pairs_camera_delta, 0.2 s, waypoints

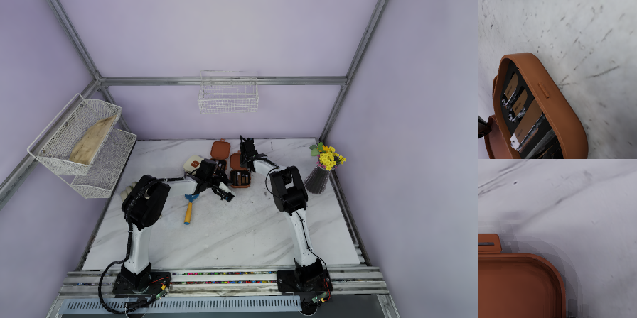R 57 4 1097, -2 -5 100, 100 0 2, 2. L -41 118 1004, 68 12 73, -52 78 36, 0. Camera 883, 0 -63 -78

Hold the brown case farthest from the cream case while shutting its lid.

R: position x=+0 y=-14 z=-13 rotation rx=+8.6 ry=+0.2 rz=-0.8 grip=-2 | L: position x=-3 y=+7 z=+0 rotation rx=-1.9 ry=-0.9 rz=+0.7
